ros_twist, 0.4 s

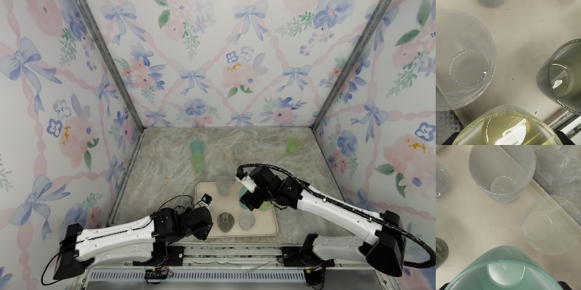R 206 -63 151, 35 39 -85, 76 -65 1, 78. L 111 123 107, 42 -32 -85, -55 -83 5, 72. Camera -123 58 873, 64 1 -77, 1 -100 0

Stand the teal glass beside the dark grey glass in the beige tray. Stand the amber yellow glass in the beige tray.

right_twist: {linear: {x: -0.001, y: 0.001, z: -0.035}, angular: {x: 0.00, y: 0.03, z: 0.02}}
right_gripper: {position: 0.037}
left_twist: {linear: {x: -0.003, y: -0.001, z: -0.039}, angular: {x: 0.03, y: 0.02, z: 0.00}}
left_gripper: {position: 0.032}
